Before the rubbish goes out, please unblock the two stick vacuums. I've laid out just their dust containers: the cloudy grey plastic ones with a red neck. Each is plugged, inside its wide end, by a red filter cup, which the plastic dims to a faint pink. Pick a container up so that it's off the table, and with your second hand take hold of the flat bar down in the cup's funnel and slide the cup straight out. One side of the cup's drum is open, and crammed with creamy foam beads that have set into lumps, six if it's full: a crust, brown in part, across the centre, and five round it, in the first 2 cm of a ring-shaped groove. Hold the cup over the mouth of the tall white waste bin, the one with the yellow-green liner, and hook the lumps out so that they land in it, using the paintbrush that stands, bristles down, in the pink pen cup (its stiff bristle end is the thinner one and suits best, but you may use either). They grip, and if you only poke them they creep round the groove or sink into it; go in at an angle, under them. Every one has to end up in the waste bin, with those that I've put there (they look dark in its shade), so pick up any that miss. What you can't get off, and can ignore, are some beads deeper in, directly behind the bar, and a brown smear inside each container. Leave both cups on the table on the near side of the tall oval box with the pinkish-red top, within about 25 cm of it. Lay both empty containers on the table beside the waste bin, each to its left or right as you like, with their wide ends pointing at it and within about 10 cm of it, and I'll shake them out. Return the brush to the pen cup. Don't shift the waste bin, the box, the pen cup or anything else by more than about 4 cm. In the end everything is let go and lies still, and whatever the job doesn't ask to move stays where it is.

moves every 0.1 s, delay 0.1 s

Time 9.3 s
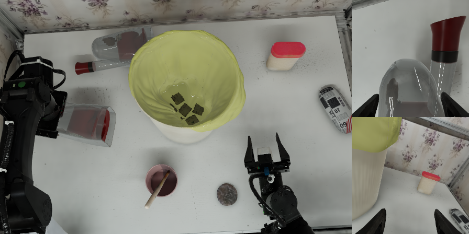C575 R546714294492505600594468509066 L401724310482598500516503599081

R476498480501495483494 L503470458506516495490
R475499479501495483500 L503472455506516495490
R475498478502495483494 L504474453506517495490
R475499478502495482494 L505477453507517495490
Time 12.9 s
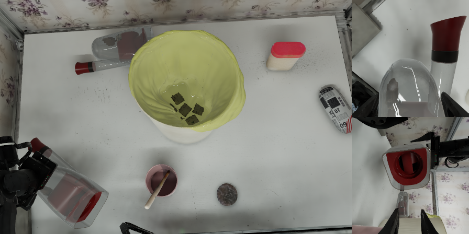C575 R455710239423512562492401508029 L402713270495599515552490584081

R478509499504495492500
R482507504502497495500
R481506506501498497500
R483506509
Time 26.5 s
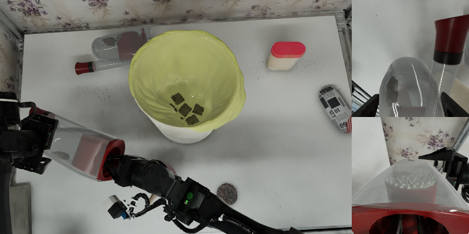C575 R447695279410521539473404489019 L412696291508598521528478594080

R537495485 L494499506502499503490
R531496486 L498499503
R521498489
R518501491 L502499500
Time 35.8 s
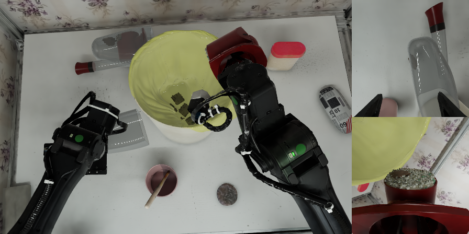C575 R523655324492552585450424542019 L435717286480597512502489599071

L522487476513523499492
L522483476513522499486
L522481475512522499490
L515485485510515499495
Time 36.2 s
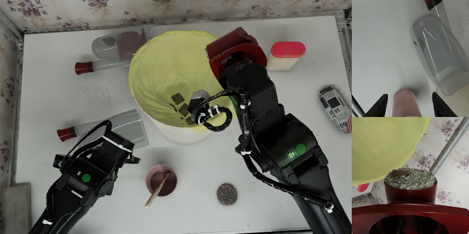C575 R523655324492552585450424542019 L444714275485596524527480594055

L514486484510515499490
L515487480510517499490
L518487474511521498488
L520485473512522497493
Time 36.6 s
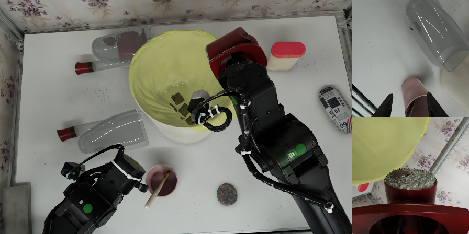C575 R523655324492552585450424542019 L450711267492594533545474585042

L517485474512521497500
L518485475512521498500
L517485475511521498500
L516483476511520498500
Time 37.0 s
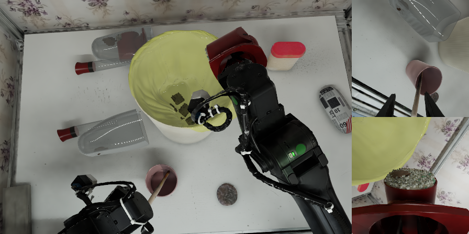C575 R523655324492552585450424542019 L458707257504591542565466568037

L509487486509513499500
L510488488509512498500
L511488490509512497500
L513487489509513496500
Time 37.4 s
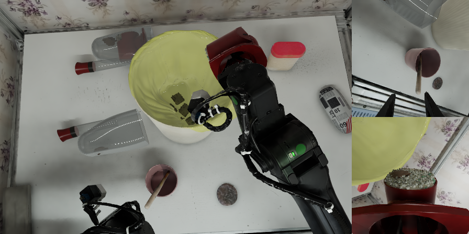C575 R523655324492552585450424542019 L462704249512588546577463552037

L512493495507510496500
L510499502506506496500
L509504505505504496500
L511503506505504495500
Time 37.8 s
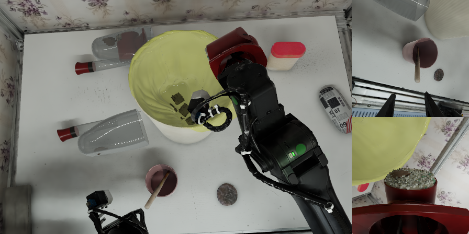C575 R523655324491552585450424542019 L465704246516587547583462542037

L512500506505504494500
L513499506505504494500
L513500506504504494500
L512499505504503494500
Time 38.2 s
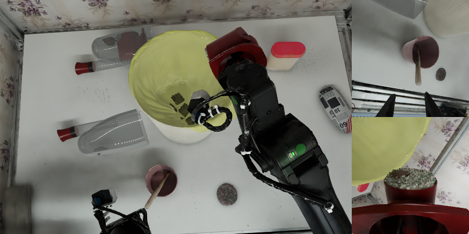C575 R523655324491552585449424542019 L466707246518586547584462538037

L510497505503502493500
L508495504503501493500
L507494504503500494500
L507493504503500494500
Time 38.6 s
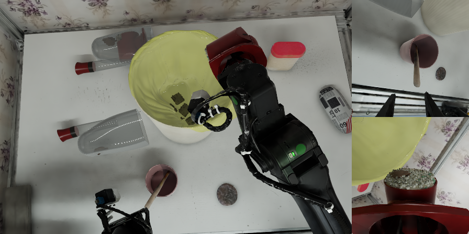C575 R523655324491552585449424542019 L467709247519586548585461536037

L506494504502500494500
L506494504502500494500
L505495503502500495500
L503496502501500497500
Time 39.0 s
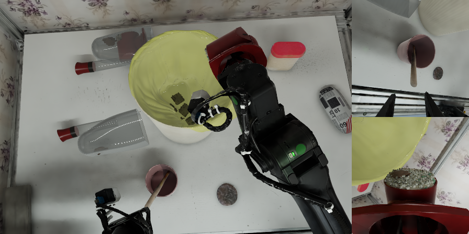C575 R523655324491552585449424542019 L468707247523584549583457535037

L502498502
hold
hold
hold
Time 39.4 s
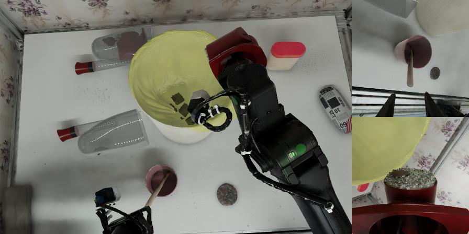C575 R523655324491552585449424542019 L469707248524584549583456535037

hold
L505506504502500498500
L511512508503501496500
L512519512503501497500
L513521514502501497500
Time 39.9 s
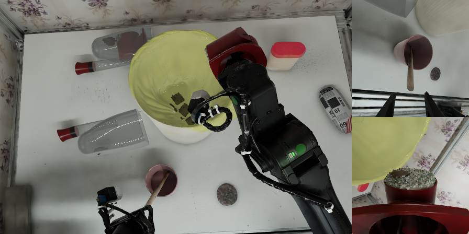C575 R523655324491552585449424542019 L470710249524583550583455534037

L515520515502501497500
L515520514501502497500
L515514509500503497500
L513511507500503497500
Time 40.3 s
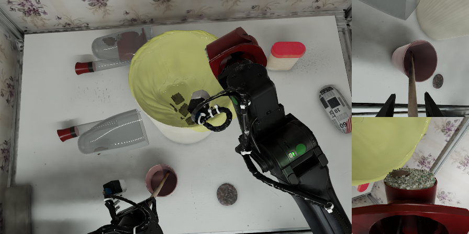C575 R523655324491552585449424542019 L471717254523582552582455534037

L513509505499503497500
L510512505
L509511504
L507510502498501499500
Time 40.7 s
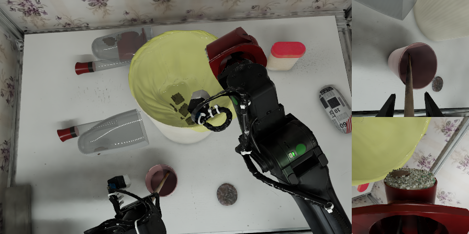C575 R523655324491552585449424542019 L473721257525581553582453533037

L506510501
L504510501498501500500
L503511501
L503508500
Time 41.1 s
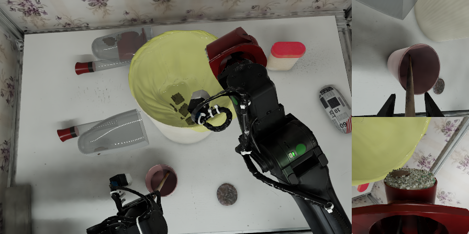C575 R523655324491552585449424542019 L473723258524581553582454534037

L504506499
L504504498
L504503498
L503504498
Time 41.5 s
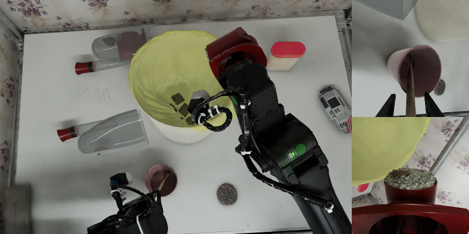C575 R523655324491552585449424542019 L473723258525581553582454533037

L503504497
L502503498
L502502498
hold
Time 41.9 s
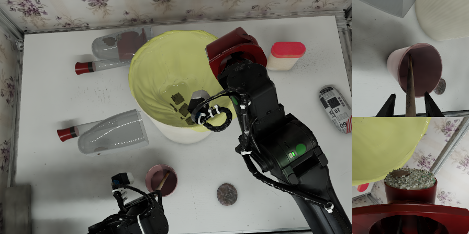C575 R523655324491552585449424542019 L474724258525582551582454533037

hold
hold
L500500500500500501463
L500500500500500501463
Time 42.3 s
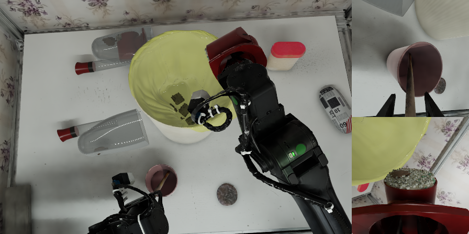C575 R523655324491552585449424542019 L474724258525582551582454533015

L500500500500500501486
L499499500500500501491
L499499500500500501491
L499499500500500501491
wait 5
R500500502500497499490 L494489495502500504491
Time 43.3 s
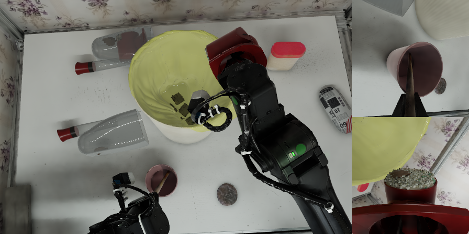C575 R523655324491552585449424542019 L474725258525582551582454533010

R501500504500495499490 L489480491504501508491
R501500504500495499490 L489467488506501508491
R499499503500496500490 L489459488507501507491
R496499501 L489466493507499505491
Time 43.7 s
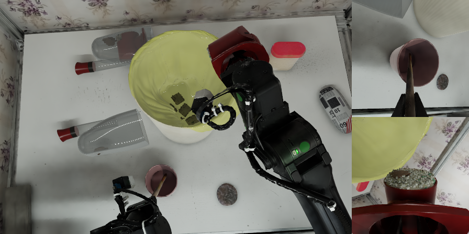C575 R524655324490553584448425541019 L474718254521583551587460529010

R496498501 L488465493507499505491
R497498501 L488464492508499505491
R498498501 L491468494507499504491
R498498501 L491466494508499504491
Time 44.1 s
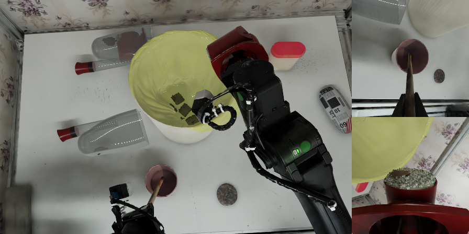C575 R524655324489553584447425540019 L473707250520581555590463523010

R499498501 L489466493508499506491
R499498501 L491471494507499505491
R499498501 L489466499508499505491
R499498501 L484464504509499508491
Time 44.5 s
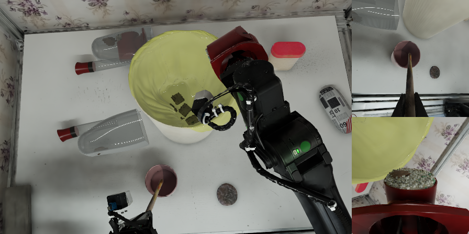C575 R523655324488553584447425540019 L473697246519579558592466517010

R499498501 L485464505509500508491
L484464513512503510491
L482465521514505513491
L485472520513505512491
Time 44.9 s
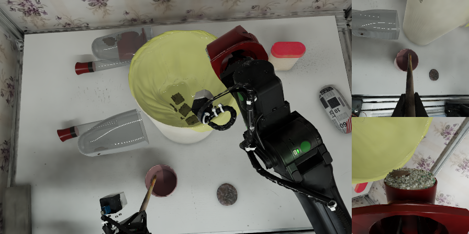C575 R523655325488553584447425540019 L470685247515576563595471513010

L483472525514506514491
L479473529516507517491
L483478524513505514491
L482475524514506515491
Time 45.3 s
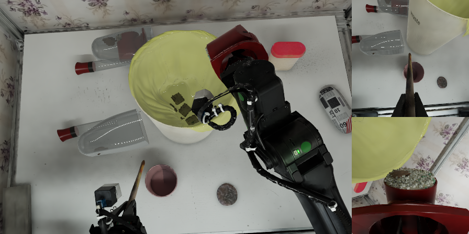C575 R523654325488552584447425539019 L466678254509571570599483505010

L481471525515508516491
L477465529517508519491
L477461529519509519491
L480458526519510519491
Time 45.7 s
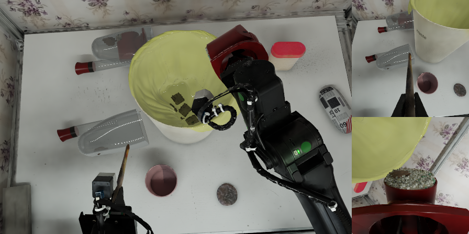C575 R523654325488552584447425539019 L459671261500563578600505495010

L482457525520511518491
L487455523520511517491
L491455522521511516491
L499454521521510515491
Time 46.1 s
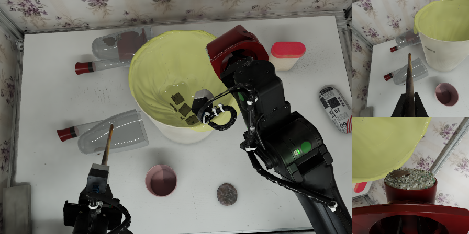C575 R523654325488552584447425539019 L454662267499553585596524487010

L504455522521510514491
L513458524521510512491
L519460525521510509491
L528466526521510507491
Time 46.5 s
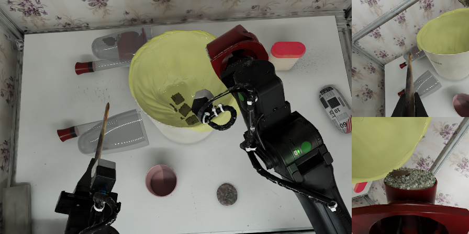C575 R523654325488552584447425539019 L455653273501539592588543481010

L535470527520510505491
L541476529520511503491
L545480529519512501491
L546485530519514501491
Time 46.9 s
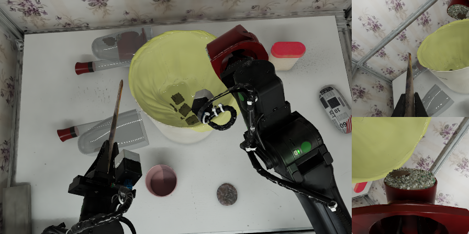C575 R523654325488552584447425539019 L465650282507524597579558480010

L546486529520515501491
L541487527522517502491
L538487525523519503491
L530487521524519504491
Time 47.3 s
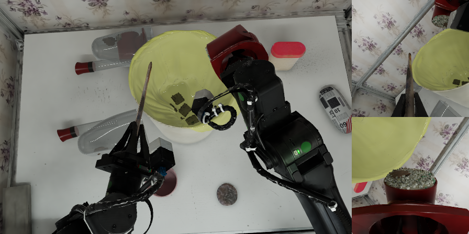C575 R523654325488552584447425539019 L474654290516516597569568477010

L524486517524520506491
L517486512524520508491
L512486508524520509491
L507485502523520510491
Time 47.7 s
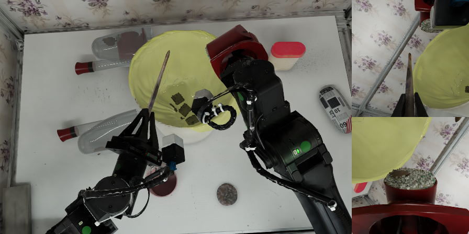C575 R523654325488553584447425539019 L478659298529506595555581478010

L504485498523520511491
L500481492523520512491
L497479488524519512491
L496480484524519512491
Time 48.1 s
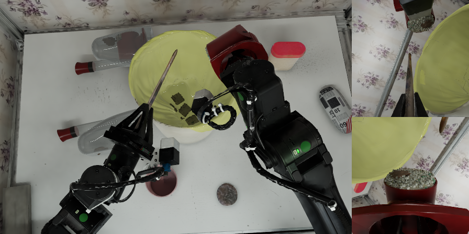C575 R523654325488553584447425539019 L477663301542502591536591481010

L496483482524519513491
L496486480523520514491
L495487478523520515491
L497488476523520515491
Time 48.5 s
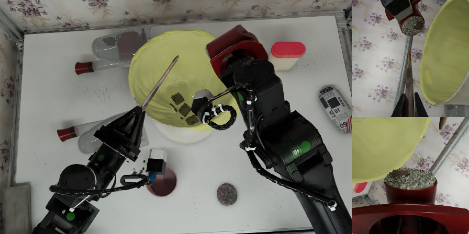C575 R523654325488553584447425539019 L473664299555499584517598490010

L499490475522520515491
L506489484520517512491
L510489494517513508491
L515489500513509504491
